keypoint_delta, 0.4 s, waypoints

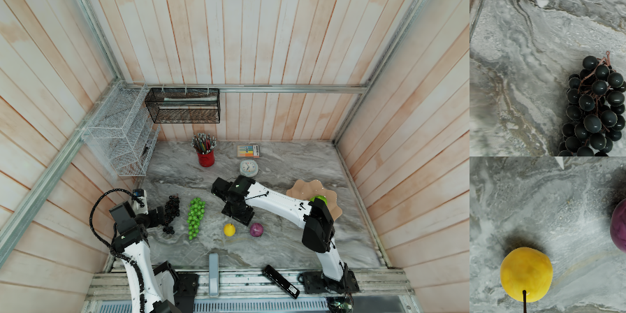R 13 791 309, -2 100 1, 87 2 -48, 72. L -343 759 323, -12 71 70, 98 -1 18, 91. Camera 910, 0 78 63, 100 0 0

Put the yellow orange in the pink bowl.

R465501486508503500506498498 L500500500504500501496500499
